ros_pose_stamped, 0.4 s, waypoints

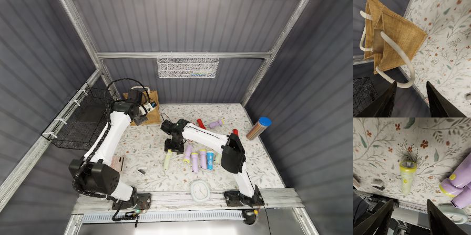R 233 86 105, -17 23 -96, -5 -97 -23, 61. L 404 276 255, 55 13 -82, -66 -53 -53, 55. Camera -51 61 796, 63 -1 -78, -2 -100 0
right_pose: {position: {x: 0.2329, y: 0.0858, z: 0.1047}, orientation: {x: -0.989, y: 0.017, z: 0.086, w: 0.116}}
right_gripper: {position: 0.0613}
left_pose: {position: {x: 0.4044, y: 0.2756, z: 0.2549}, orientation: {x: -0.846, y: 0.443, z: -0.224, w: 0.194}}
left_gripper: {position: 0.0552}

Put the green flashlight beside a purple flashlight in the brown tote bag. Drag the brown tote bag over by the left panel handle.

right_pose: {position: {x: 0.2191, y: 0.1313, z: 0.0772}, orientation: {x: -0.991, y: 0.083, z: 0.072, w: 0.072}}
left_pose: {position: {x: 0.4044, y: 0.2754, z: 0.2548}, orientation: {x: -0.846, y: 0.444, z: -0.224, w: 0.194}}
left_gripper: {position: 0.0543}
